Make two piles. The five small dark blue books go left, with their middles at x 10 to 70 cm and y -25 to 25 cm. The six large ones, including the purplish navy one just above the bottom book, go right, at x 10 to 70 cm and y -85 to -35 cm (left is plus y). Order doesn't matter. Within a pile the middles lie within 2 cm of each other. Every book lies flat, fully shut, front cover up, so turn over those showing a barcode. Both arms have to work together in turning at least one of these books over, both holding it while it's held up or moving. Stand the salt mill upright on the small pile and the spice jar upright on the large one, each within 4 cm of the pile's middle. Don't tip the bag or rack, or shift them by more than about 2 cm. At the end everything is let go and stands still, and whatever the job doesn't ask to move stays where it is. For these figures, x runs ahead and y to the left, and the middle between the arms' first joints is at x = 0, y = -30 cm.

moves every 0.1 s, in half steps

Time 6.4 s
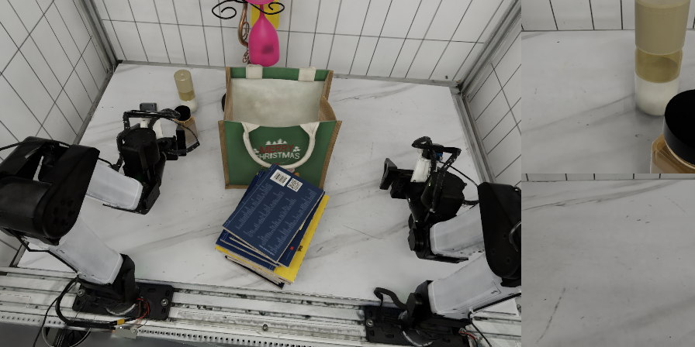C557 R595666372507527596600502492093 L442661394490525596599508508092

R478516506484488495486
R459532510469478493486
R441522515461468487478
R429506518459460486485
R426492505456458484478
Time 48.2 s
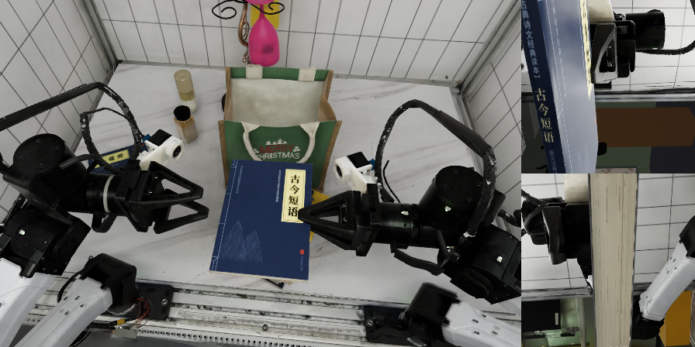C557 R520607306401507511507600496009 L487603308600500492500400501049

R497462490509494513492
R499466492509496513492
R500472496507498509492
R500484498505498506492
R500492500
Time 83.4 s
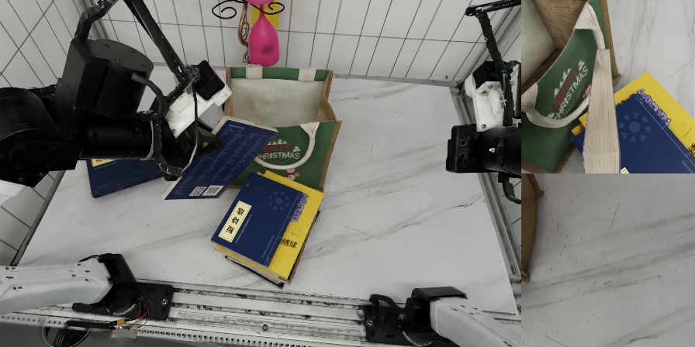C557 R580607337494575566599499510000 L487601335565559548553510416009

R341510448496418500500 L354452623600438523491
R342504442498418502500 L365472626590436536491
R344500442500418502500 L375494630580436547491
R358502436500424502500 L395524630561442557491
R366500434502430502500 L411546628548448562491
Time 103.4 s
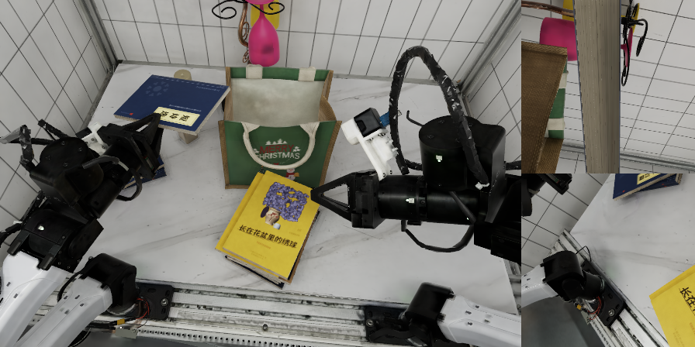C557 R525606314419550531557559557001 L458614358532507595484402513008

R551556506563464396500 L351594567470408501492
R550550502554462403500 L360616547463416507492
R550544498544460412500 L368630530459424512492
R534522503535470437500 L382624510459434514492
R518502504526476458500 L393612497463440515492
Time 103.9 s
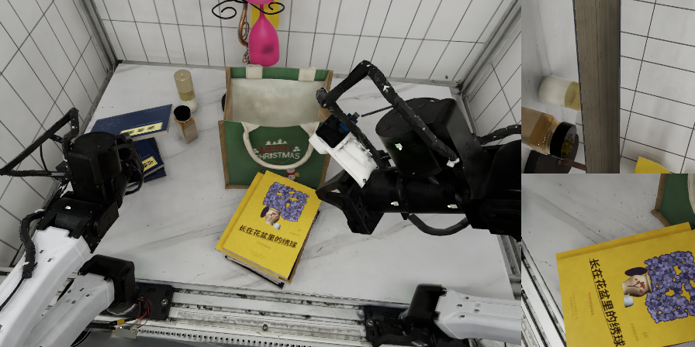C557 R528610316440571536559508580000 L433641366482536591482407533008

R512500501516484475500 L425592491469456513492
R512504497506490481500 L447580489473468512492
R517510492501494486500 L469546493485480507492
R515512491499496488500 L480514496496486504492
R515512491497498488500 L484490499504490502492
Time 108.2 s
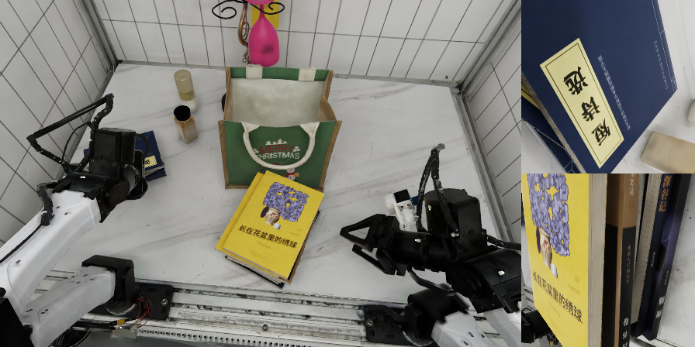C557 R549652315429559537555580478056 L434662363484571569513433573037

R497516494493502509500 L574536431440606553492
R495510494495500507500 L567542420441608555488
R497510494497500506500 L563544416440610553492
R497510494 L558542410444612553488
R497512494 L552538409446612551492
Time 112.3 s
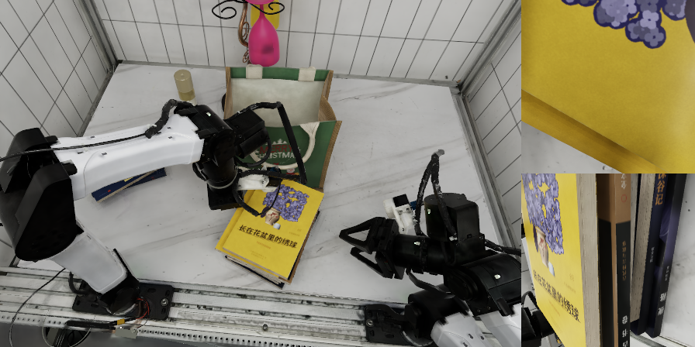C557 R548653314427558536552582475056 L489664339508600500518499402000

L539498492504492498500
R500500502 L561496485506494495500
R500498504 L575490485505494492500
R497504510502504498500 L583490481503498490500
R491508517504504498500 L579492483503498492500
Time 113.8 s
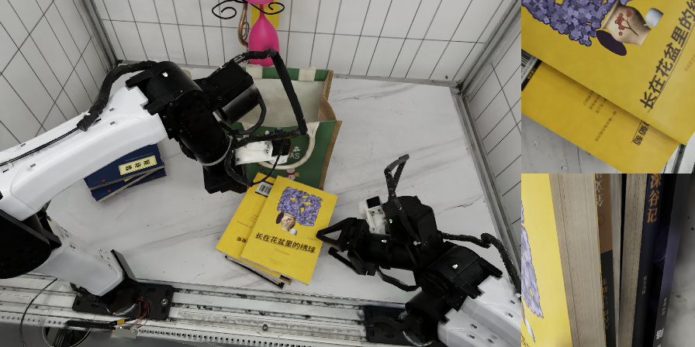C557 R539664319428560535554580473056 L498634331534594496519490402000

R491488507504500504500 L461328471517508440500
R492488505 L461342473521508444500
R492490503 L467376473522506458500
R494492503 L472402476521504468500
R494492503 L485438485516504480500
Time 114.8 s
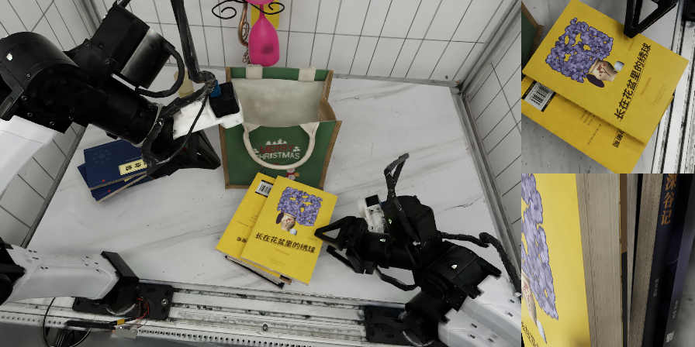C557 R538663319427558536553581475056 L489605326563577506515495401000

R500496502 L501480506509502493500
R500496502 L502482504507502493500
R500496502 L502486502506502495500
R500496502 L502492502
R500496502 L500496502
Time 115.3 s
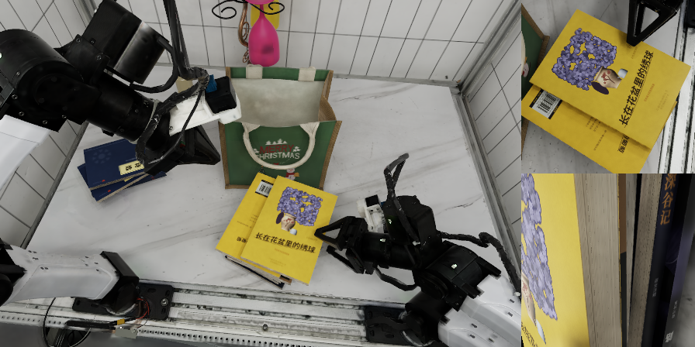C557 R538663319427558536553581474056 L489603326565575507513498401000

R500496502
hold
hold
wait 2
R485486515506488503500
R473472531513474509500
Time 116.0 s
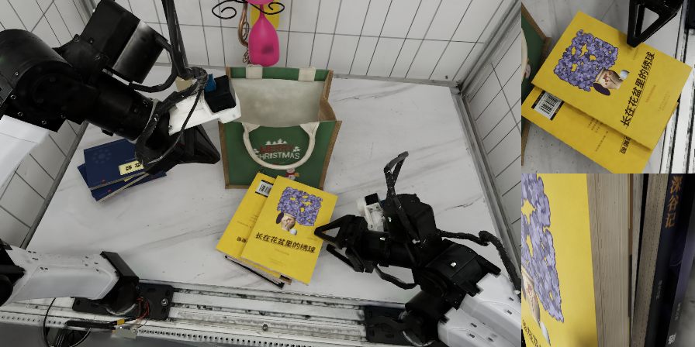C557 R538662321427559535553581475056 L489602326566575508514498401000

R461476536509480507500
R454484526507488505500
R457488508505492506500
R466492501502496504500
R484494499498500502500
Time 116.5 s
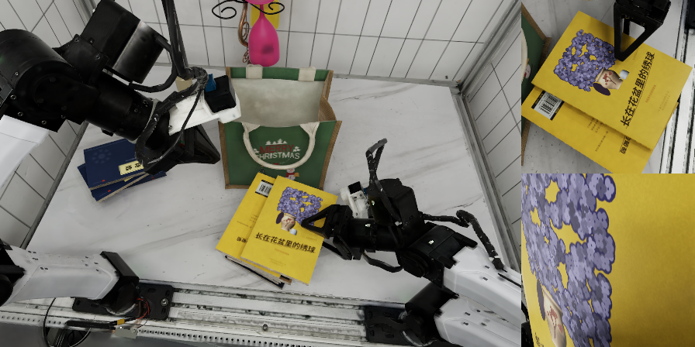C557 R531661324424558530555581480056 L489602326566575508514498401000

R491496493494500501500
R499480494495500508482
R501466494495500514482
R496442498504500524469
R490422505511498531479
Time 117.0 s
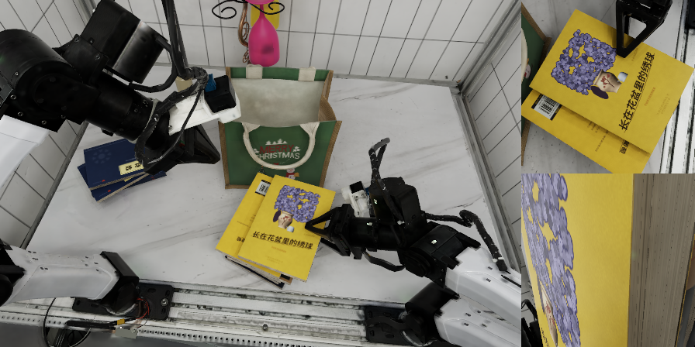C557 R532660324423557530553582478029 L489602326566575508514498401000

R482422502511496531471
R484444495504496524480
R489440489501496514486
R493420487499496508488
R488374481520492520488
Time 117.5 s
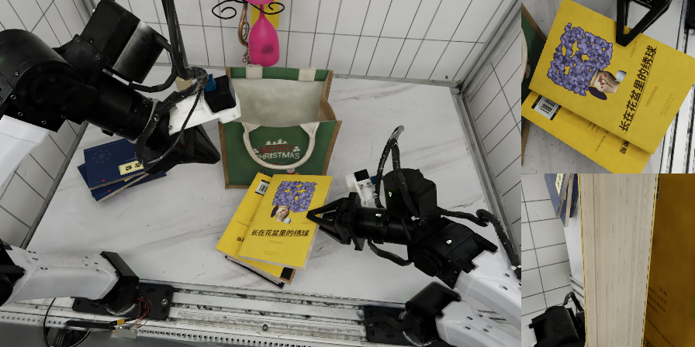C557 R530645325417545533542589483013 L489602326566575508514498401000

R482336476543488534488
R511314489560508545490
R539300509567530550490
R581314549555564553490
R609332579543588554490
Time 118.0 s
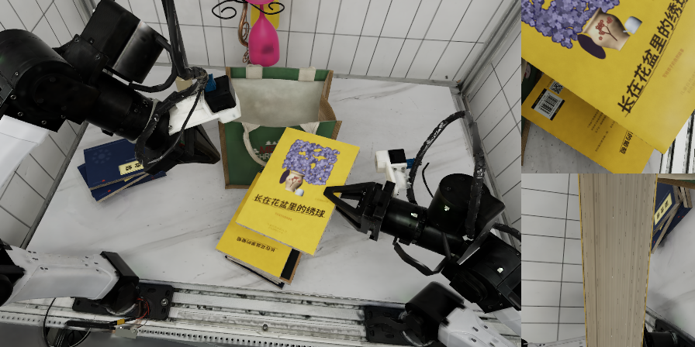C557 R534621323414518548524597507013 L489602326566575508514498401000

R633378597521600556490
R648416601505604558490
R657440590500602562490
R660458578500600564490
R660480564500596564490
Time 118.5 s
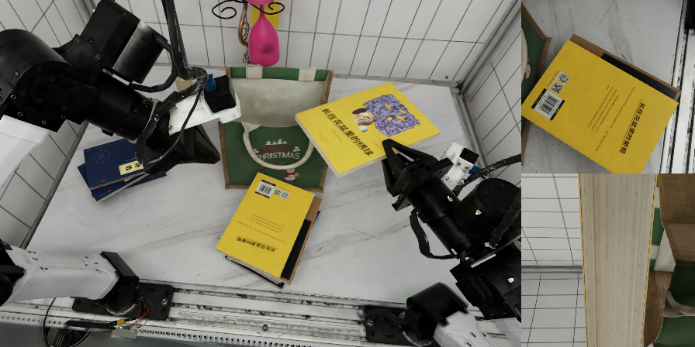C557 R562611343464502593498600497013 L489602326566575508514498401000

R661494554502596562490
R643536548494588547490
R620576544483578532490
R587626532467558511490
R564656522456544498490
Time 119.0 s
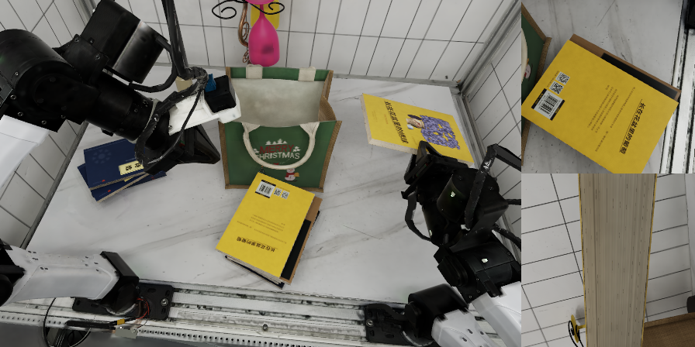C557 R584628352512519598479597484013 L489602326566575508514498401000

R547652506455532488490
R538640495456524484490
R531616487465518485490
R525600484469514489490
R519558488483510493490
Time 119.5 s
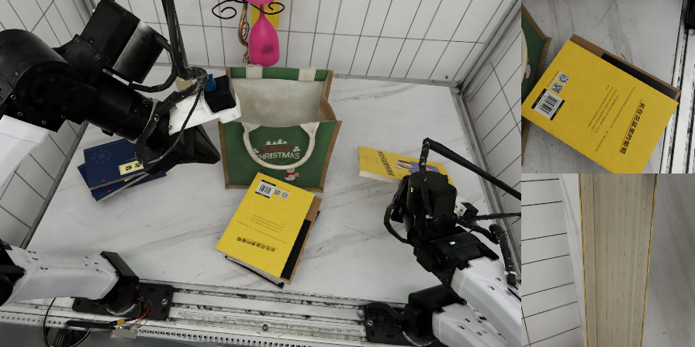C557 R588655352523547585486588455013 L489602326566575508514498401000

R515524493496510496490
R514498497506510499490
R514490499510508501490
R512490499510508501490
R512490499510508501490
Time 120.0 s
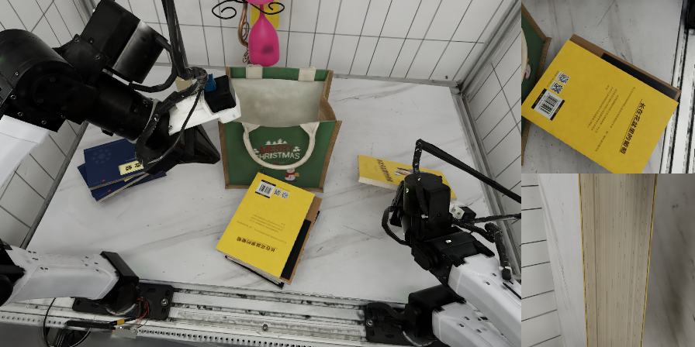C557 R589660351525551582487586450013 L489602326566575508514498401000

R510492501508508501490
R506492503506506501490
R504492504506504501490
R502494504
hold
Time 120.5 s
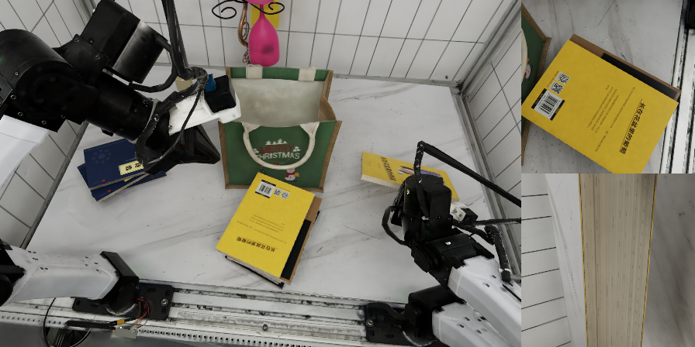C557 R590659351528549583486587453013 L489602326566575508514498401000

hold
hold
hold
hold
R496516504504498502490 L504544524501496512500
R495532510510498503490 L506586550500492524500
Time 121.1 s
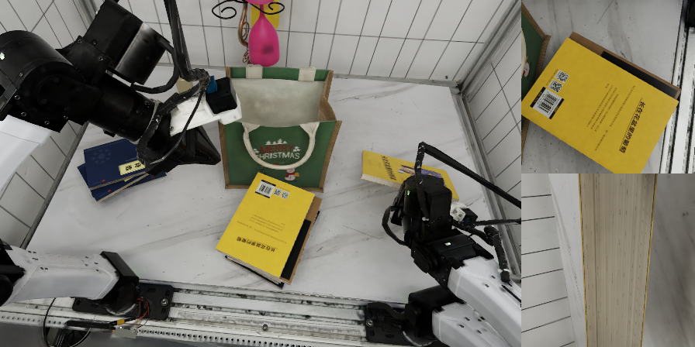C557 R591660351528547584485588455013 L489605327564577507514497401000

R494552503504496502514 L506634568499490536500
R494558499496496500506 L507652580502492540500
R488538503488492505519 L501664576506494542500
R482530506477488508511 L495666575508496539500
R485536511469488513524 L486662564509498537500
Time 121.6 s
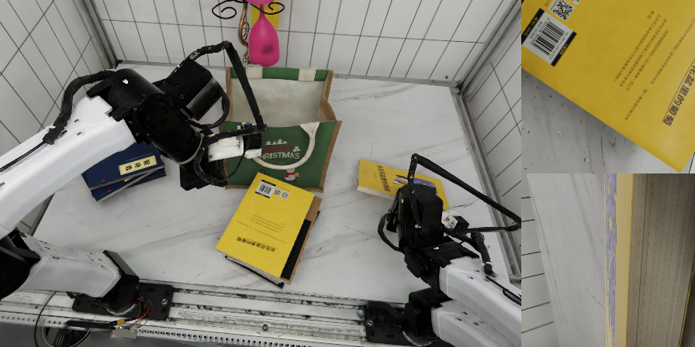C557 R591668351527549583485587453032 L489635336541591502519494402000

R484538520465490517517 L479656558509498535500
R488552523459490516519 L478636544509500529500
R492562521457490514510 L479618534508500523500
R493558513463492511505 L493584517507502513500
R493548507471494511500 L506562503505502506500
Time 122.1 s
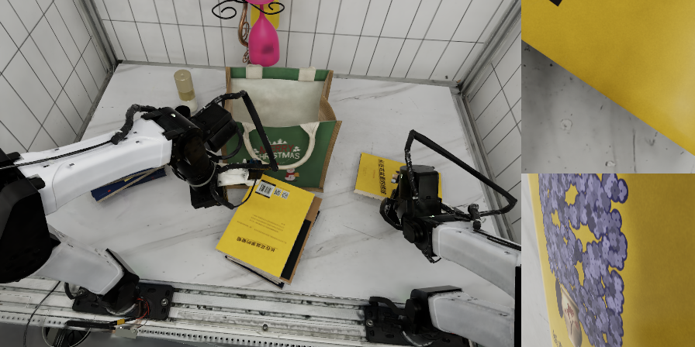C557 R593677357524567570478574436058 L484664340522598500521495402000

R487546465472496504500 L518538498
R483552425468498501500 L520526494
R475538402470496499500 L526508502506500497500
R472528386468492499500 L529496509508500495500
R460514415470472501500 L521496510506500497500
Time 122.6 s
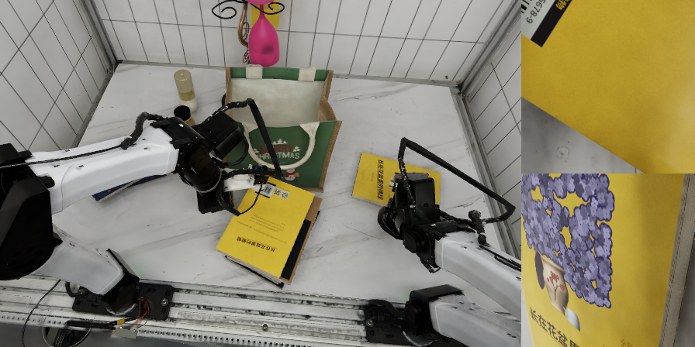C557 R589675350520569570479573435058 L487667340525597502520497402000

R448518436466454501500 L515496509
R438536437458436500500 L511496507
R426540432454424502500 L509494507
R417526427460418506500 L508494505
R411514424466412507500 L508494505
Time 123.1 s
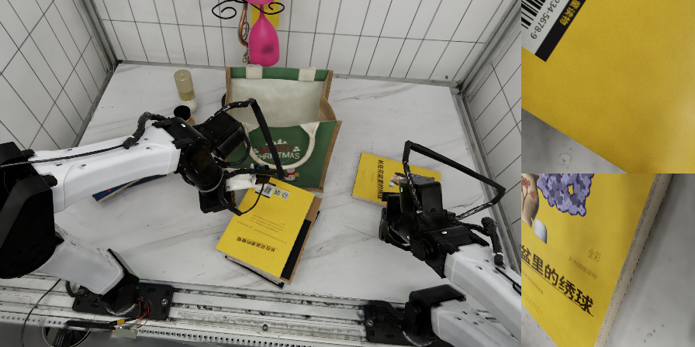C557 R579675344497575566502566425058 L488667340525597502520497402000

R410508416471410509500 L507494505
R410506410473410510500 L502498504
R411498403477410514500
R411490398481410516500
R414482393487410517500 L500500500500498500500
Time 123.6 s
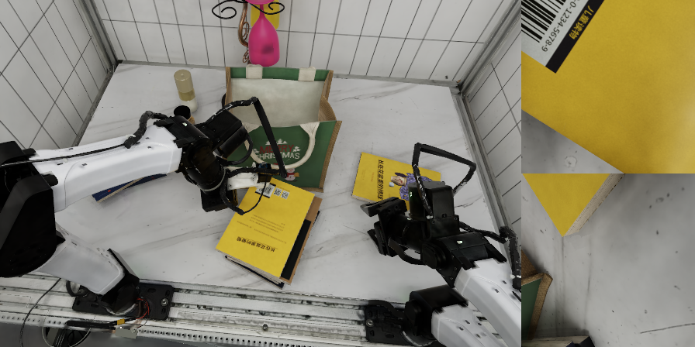C557 R565670335465575556535566434058 L489667341525597504520499402000

R416474389492412521500 L500500500500496500500
R420468387494414523500 L520500496502496500500
R426464386496418524500 L537500493504494498500
R434462391500426524500 L555498487504496496500
R441460397500434526500 L561494489501496494500
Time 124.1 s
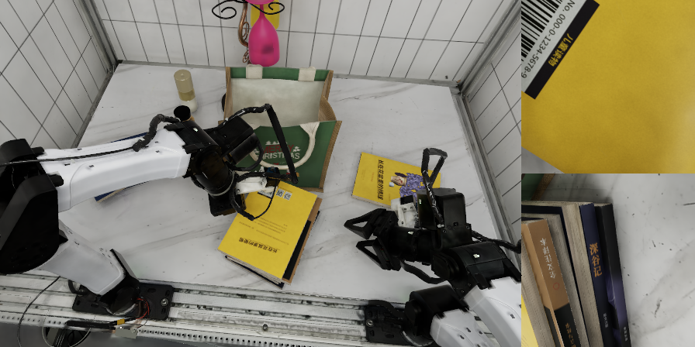C557 R554663322437566541552575460058 L494667339523597505521500402000

R453462418504448522500 L563494486501498492500
R462460439506460520500 L563494484499498492500
R453504472501478514500 L559496481499498492500
R440546497497490508500 L558496479499500494500
R437566494490490503500 L536496481498500498500
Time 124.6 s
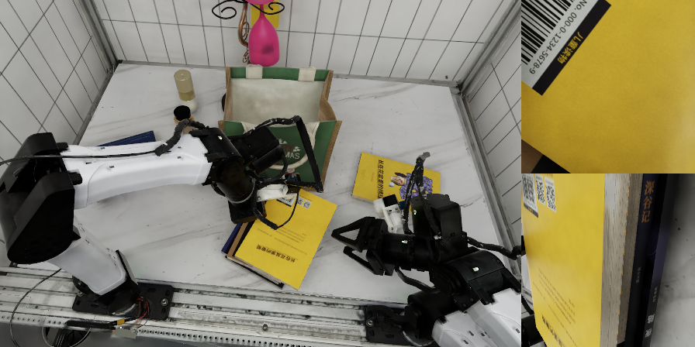C557 R545662317426558534553581477058 L504667335524597505520500402000

R453564496486496499500 L515494483494502503500
R469520509496500500500 L487464491492500501500
R473496514504498502500 L467436495490500501500
R482494504 L463404487487504491500
R490502495496496500500 L460380479484506479500
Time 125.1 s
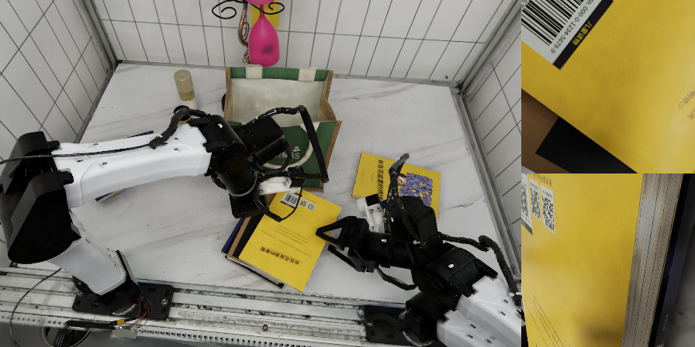C557 R539664321426556537553583480058 L504658335526597502521497402000

R495508486492496499500 L453354468487510469500
R496512480488494499500 L446338459487512463500
R496514478488492497500 L442332453494512458500
R496514478486492497500 L439330449500512456500
R496514478488492497500 L439348447504512459500
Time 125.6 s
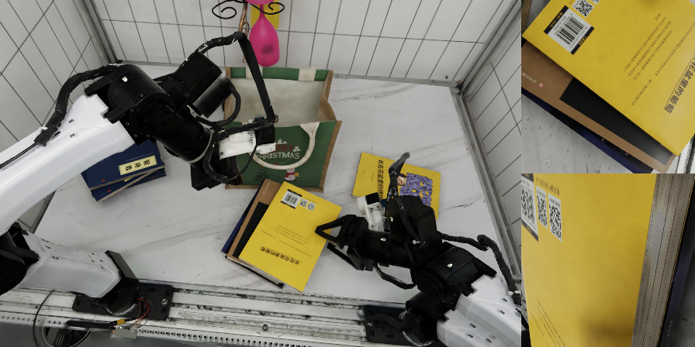C557 R539665321426557537553582479058 L495625332551586503518493402000

R498510480490492499500 L443362447509510461500
R499504484492494501500 L452396456511508471500
R499500490 L460420461512506479500
L476454474507506487500
R500496502 L486478483503504494500
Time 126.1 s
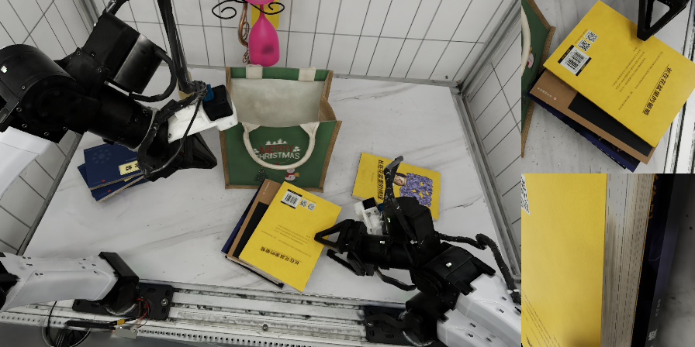C557 R539666318425558531554581477058 L488606327564576510516499401000

R500496504 L493494489
R500496504 L497498490
R500498504 L497496492
R500498504 L497496494
L497496494
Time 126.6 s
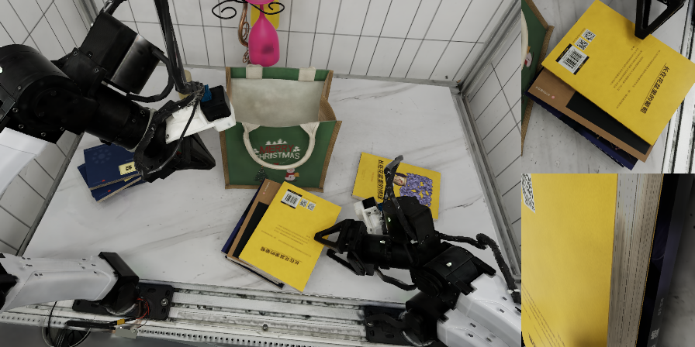C557 R539666318425558531554581477058 L487606326565576510516499401000

L497498494
hold
hold
L500504500
L500504502
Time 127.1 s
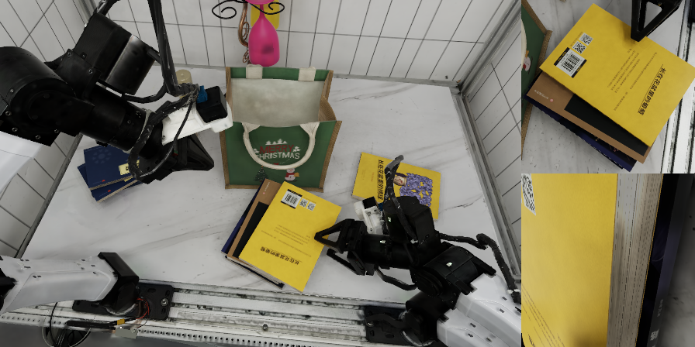C557 R539666318425558531554581477058 L487605325566575509514500401000

hold
hold
hold
hold
hold
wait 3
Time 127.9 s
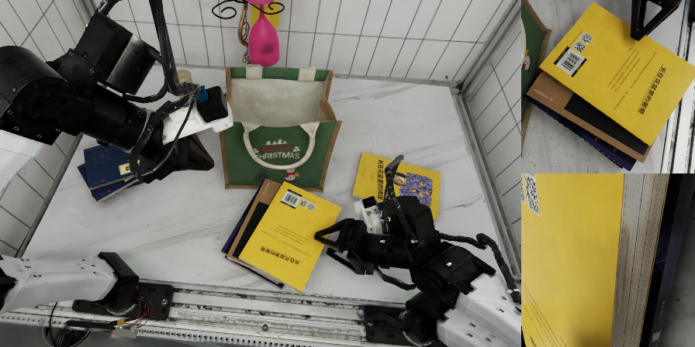C557 R539665319425558532553582478058 L487606325565575509515499401000

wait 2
R491498511504516502500
R482494524506534503500
R466486525508526505500
R462486529507518507500
R477500530502514502500
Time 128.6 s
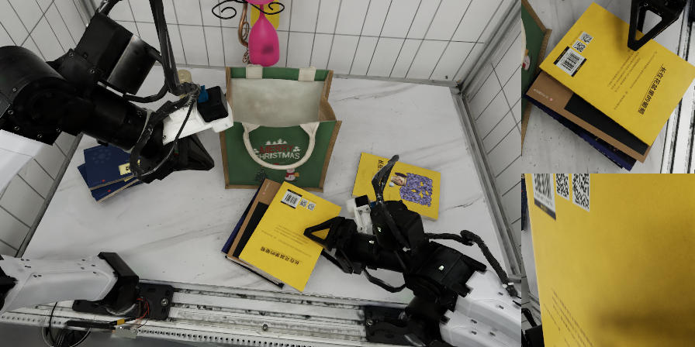C557 R533664320426556537551583477058 L487606325565575509515499401000

R482506520498510500500
R491500507498504500494
R496496498496504498494
R502480498498502504481
R504468498499502510484
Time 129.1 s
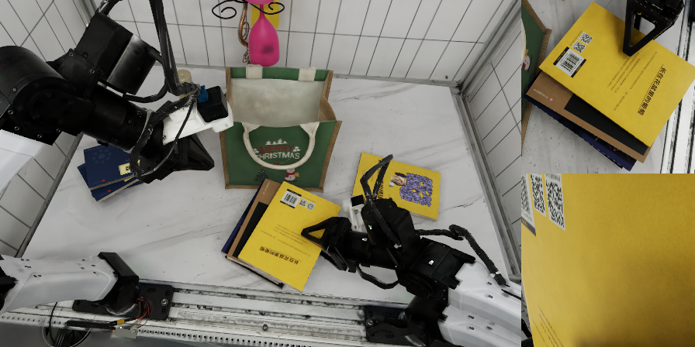C557 R532665321428558537552581474042 L487606325565575509515499401000

R500446504506502520471
R493426507512502527479
R485422507515500529472
R484440503510500523481
R493440495507496509488
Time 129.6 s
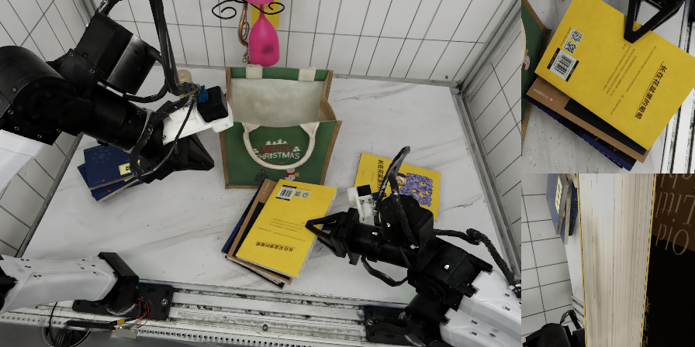C557 R530653323420543542539590481012 L487606325565575509515499401000

R497424490506494501489
R496402480536480497489
R493394470566464492489
R518408480592470478490
R540412496606480469490
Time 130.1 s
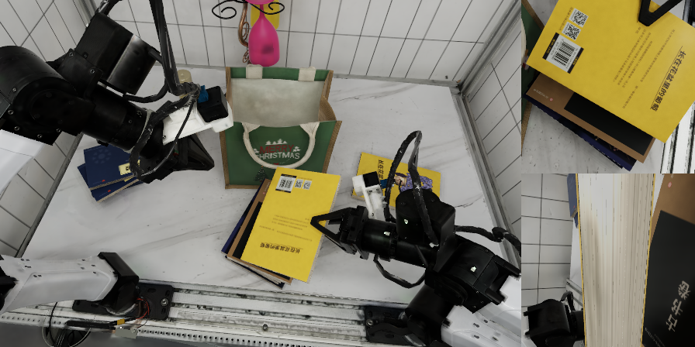C557 R532640319418539543547588510012 L487606325565575509515499401000

R560408519613498462490
R571408532615510456490
R586412543612524448490
R597414548607534442490
R605414551599542437490
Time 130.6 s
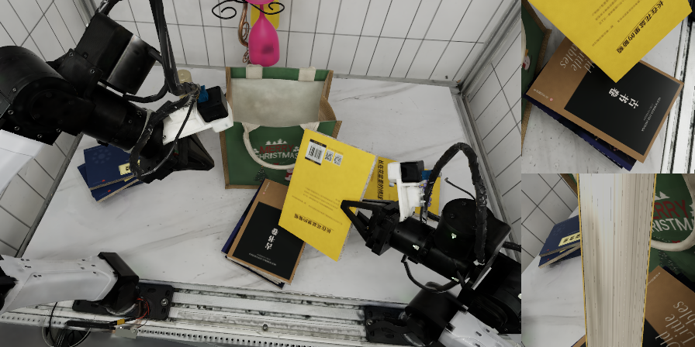C557 R545628324432527568570549552012 L487606325565575509515499401000

R611416550592548434490
R617410548588554430490
R619404546584558426490
R611440552565556416490
R604472561550554407490
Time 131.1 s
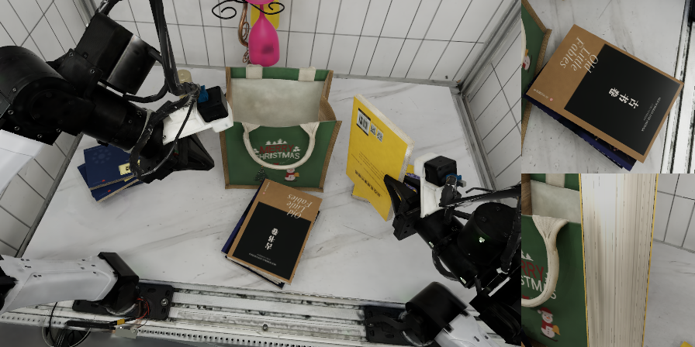C557 R564622333467518593592487536012 L487606325565575509515499401000

R590502564531546401490
R578528567517540396490
R570548566503532393490
R570552562497526394490
R569550554493520394490
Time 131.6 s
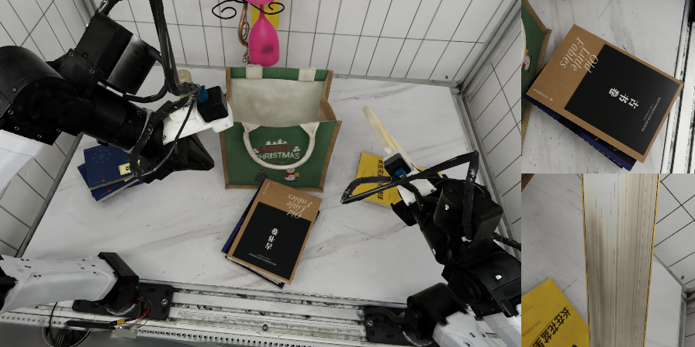C557 R578636345502532595567430522012 L487606325565575509515499401000

R569550550489514397490
R564550539484508407490
R561550531480506415490
R542550516478500436490
R525552510476496452490
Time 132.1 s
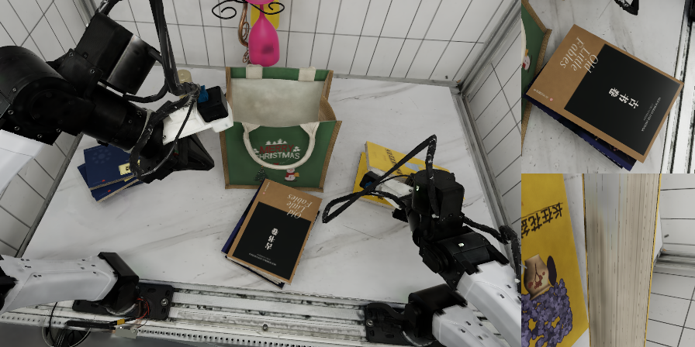C557 R588654350524547585522412543012 L487606325565575509515499401000

R515526507489498471490
R513504507501502486490
R510486505511504493490
R511476507516506497490
R509478507516506499490
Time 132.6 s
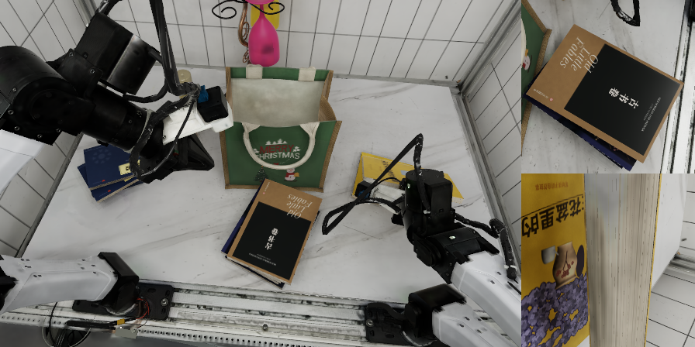C557 R589659350526552581512415551012 L487606325565575509515499401000

R508480505514508501490
R508482505512506501490
R506486503508506501490
R502492502504504502490
hold
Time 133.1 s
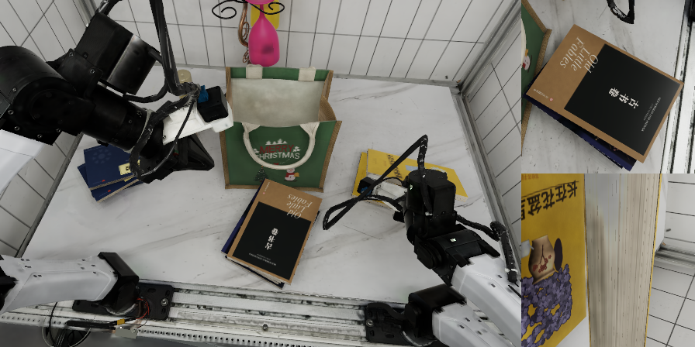C557 R590656351529547583513412546012 L487606325565575509515499401000

hold
hold
hold
hold
R485518507504498504490 L512542523495492510500
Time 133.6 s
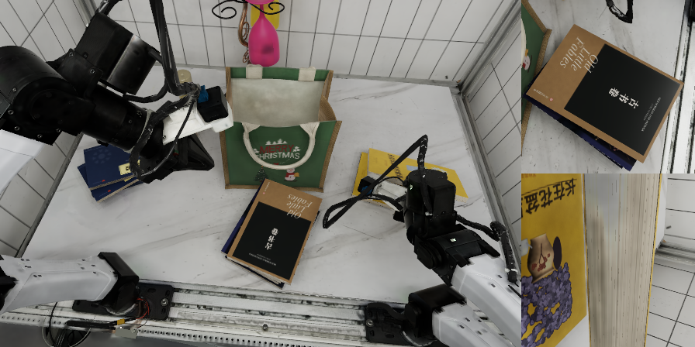C557 R590656351529547583514412545012 L487606326565575509515499401000

R469532515511496507490 L524584544492486521500
R469552509505494506514 L532630561489478531500
R480562500494494503506 L534650569491476535500
R494538501488498505519 L530656568497474534500
R498528502481496508511 L526658566503472534500
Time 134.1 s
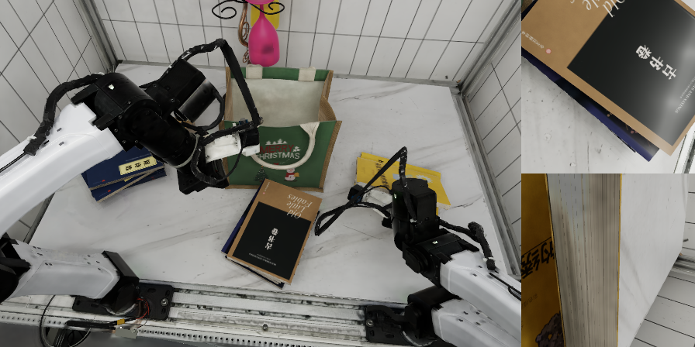C557 R587665351527549583514413547024 L490632333546589504526492404000

R499532510471494513524 L517656557507472532500
R498534518467494515517 L510652549511474531500
R496550520461492513519 L507632536510478525500
R496560518459490512510 L506614526510484519500
R499560510463492509505 L509582515509490509500
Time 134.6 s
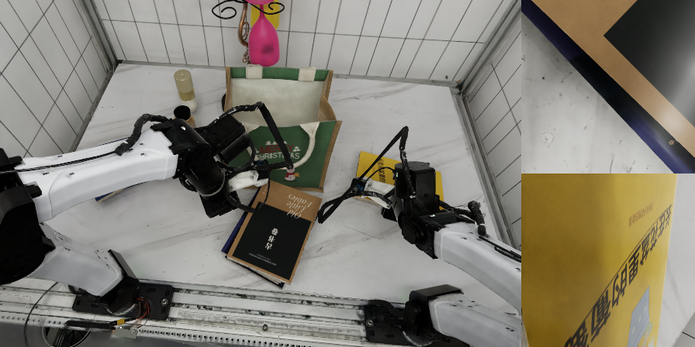C557 R589672356524565572521424561057 L488666337521598506539497408000

R501546508470494507500 L513558509506494501500
R493544466472496502500 L520534502504496498500
R490548429470500499500 L524524496
R479532403472500500500 L530506499504500496500
R476522388474500504500 L531490505506500495500
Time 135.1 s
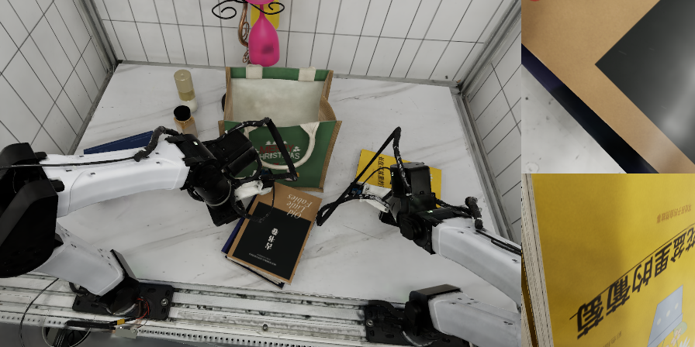C557 R587675352523570568522428566057 L491672337521597507540498409000

R464518407479510534500 L525488508506498495500
R455528426477520562500 L521486508506498495500
R443544429468530587500 L517488509
R427542426463534602500 L513490507
R421530423459538608500 L513490507
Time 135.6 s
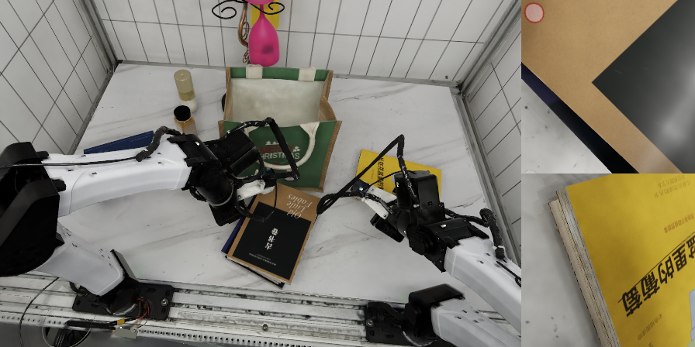C557 R578673344503575566558445560057 L492672337522597508541498409000

R417516421458542610500 L513490507
R416510417449542609500 L511490507
R416506413443542607500 L507494505
R420500409437542604500
R421496405431542603500
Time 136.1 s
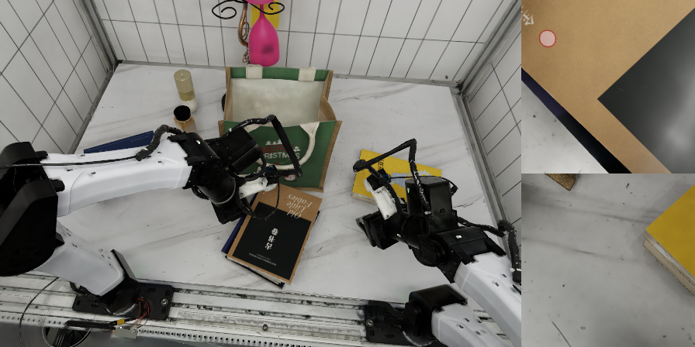C557 R566670336470576557590502544057 L494670338523597510541500409000

R423490400424542599500
R425486398418540598500 L500500500
R429480396414538594500 L518500496500498500500
R432476394410534590500 L533500491500496500500
R436478395409530582500 L549498486502498496500
